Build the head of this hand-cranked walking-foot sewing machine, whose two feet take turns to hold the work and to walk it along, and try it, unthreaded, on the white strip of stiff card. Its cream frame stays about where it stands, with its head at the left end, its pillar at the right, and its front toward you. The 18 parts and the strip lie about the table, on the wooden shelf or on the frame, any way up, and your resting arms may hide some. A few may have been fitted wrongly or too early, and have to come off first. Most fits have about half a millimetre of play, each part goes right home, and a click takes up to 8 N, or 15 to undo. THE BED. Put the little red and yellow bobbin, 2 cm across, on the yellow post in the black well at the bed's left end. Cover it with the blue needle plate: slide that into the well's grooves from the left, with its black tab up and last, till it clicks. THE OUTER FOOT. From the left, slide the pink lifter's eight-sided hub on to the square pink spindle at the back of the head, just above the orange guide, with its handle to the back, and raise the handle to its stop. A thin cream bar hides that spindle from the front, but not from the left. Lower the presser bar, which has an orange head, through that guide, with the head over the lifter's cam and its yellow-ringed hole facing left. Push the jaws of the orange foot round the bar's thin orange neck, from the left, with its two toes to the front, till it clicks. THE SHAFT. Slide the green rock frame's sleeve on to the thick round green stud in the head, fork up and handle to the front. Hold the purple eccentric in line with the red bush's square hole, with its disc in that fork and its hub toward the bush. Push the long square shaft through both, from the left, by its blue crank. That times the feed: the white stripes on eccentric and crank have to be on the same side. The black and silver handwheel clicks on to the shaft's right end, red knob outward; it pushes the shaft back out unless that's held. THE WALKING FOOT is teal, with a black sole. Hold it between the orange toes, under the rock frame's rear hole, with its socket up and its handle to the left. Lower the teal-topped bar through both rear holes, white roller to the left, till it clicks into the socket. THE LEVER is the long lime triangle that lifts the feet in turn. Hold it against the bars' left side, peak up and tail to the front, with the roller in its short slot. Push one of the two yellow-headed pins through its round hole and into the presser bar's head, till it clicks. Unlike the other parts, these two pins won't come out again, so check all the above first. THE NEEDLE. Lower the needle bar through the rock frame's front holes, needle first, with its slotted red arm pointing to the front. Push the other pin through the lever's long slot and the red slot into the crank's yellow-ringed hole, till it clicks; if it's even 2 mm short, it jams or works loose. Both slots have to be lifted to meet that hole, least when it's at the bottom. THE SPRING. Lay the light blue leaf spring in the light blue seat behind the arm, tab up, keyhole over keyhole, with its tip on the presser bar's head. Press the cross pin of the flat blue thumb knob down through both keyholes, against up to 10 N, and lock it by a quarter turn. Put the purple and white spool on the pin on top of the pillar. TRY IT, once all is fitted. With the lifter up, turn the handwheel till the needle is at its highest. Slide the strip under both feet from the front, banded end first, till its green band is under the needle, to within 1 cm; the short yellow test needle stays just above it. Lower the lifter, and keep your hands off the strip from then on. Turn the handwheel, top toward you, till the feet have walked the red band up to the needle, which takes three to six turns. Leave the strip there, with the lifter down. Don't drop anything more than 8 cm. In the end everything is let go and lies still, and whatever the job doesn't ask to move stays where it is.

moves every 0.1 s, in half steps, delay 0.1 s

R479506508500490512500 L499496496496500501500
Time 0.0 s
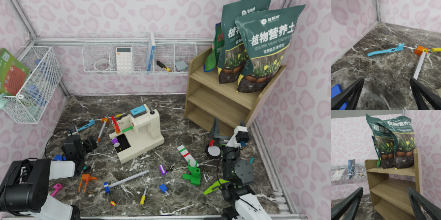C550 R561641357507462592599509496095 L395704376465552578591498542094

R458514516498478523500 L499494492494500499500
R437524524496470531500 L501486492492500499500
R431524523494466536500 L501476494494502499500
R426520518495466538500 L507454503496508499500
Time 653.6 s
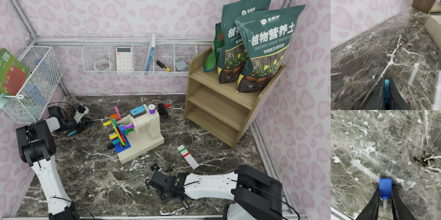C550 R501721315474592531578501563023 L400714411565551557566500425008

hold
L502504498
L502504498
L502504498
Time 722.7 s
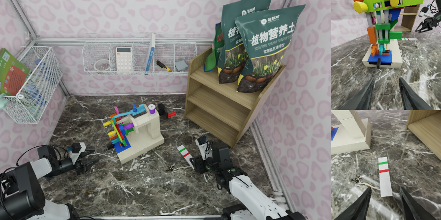C550 R537707347457565563587512547060 L424694348577532555559498419049

R513530469501486482500
R511530470499488484500
R510532468497488486500
R510532466495490487500
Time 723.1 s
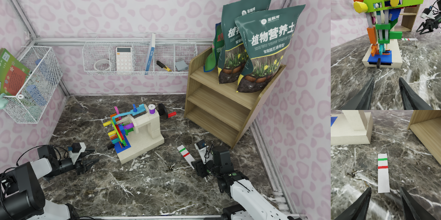C550 R538709345458566563585504552060 L424694348577532555559498419049

R510532466496490489500
R508530468496490489500
R507528472494492491500
R504524477493494493500
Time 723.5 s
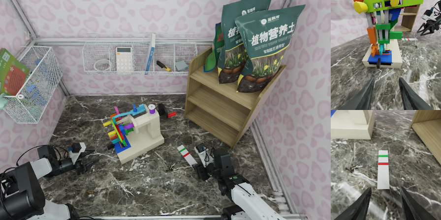C550 R539710343459566563583499555060 L424694348577532555559498419049

R504522479493496495500
R504522479493498497500
R502522479493498497500
R503518481493498497500
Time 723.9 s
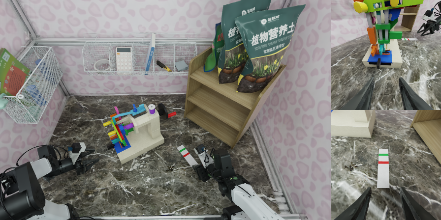C550 R540711342459567562583498556060 L424694348577532555559498419049

R500510490
R501504494
hold
hold
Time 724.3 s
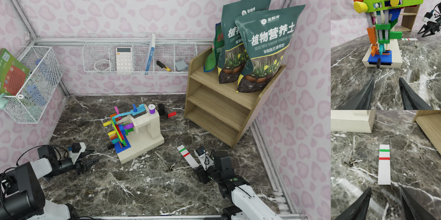C550 R540713340460569560582498557060 L424694348577532555559498419049

hold
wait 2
R492504514504498501500
R484508525511498502500
R481514530511498504500
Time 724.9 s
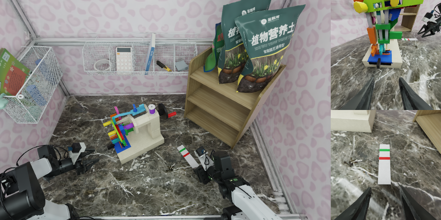C550 R540714341460569560582498557060 L424694348577532555559498419049

R479512532511498504500
R483502532513500504500
R485492531513502504500
R488494523509502504500
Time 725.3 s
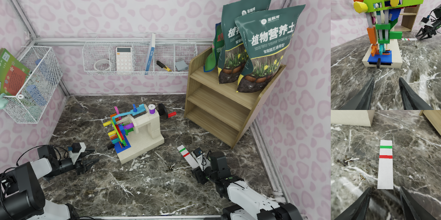C550 R539719342459570558581498559060 L424694348577532555559498419049

R491500516505502503500
R492506512500502502500
R491508508
R493504507
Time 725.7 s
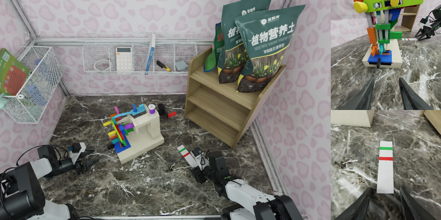C550 R537721343459570559581498559060 L424694348577532555559498419049

R495498507
R497498507
R497498505
R497498505
